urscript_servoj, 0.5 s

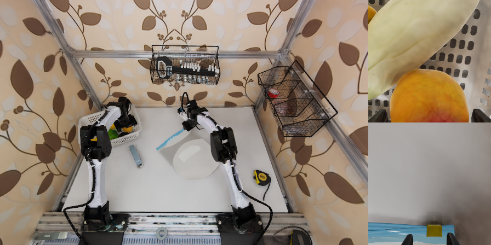R joints 21 148 128 -45 -11 -21, 544 -67 26, 32 32 -89, 70 -72 -1, 31. L joints -2 139 120 -61 -6 -34, 519 309 47, 20 11 -97, 53 -85 1, 76. Camera -114 -57 882, 63 1 -78, 0 -100 -1
servoj([0.3625, 2.5760, 2.2334, -0.7907, -0.1858, -0.3704]) # right
rq_move(170) # right
servoj([-0.0287, 2.4195, 2.1003, -1.0560, -0.1107, -0.5875]) # left
rq_move(46) # left

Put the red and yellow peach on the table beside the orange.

servoj([0.3641, 2.6209, 2.2781, -0.7589, -0.1895, -0.3670]) # right
rq_move(173) # right
servoj([-0.0258, 2.4287, 2.0713, -0.9773, -0.1308, -0.5520]) # left
rq_move(48) # left
